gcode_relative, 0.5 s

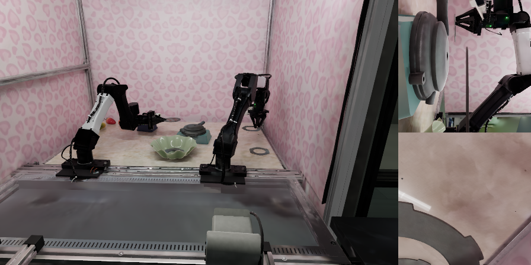R 418 -494 91, -2 1 -100, 57 -82 -2, 19. L 409 36 113, 1 -100 2, 3 2 100, 2. Camera -998 -292 536, 94 8 -33, 9 -100 0

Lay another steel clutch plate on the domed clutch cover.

T1 G91 G1 X0.3 Y-0.3 Z0.3 A0.1 B0.0 C0.1 S8.1
T2 G91 G1 X0.0 Y0.0 Z0.0 A0.0 B0.0 C0.0 S0.0
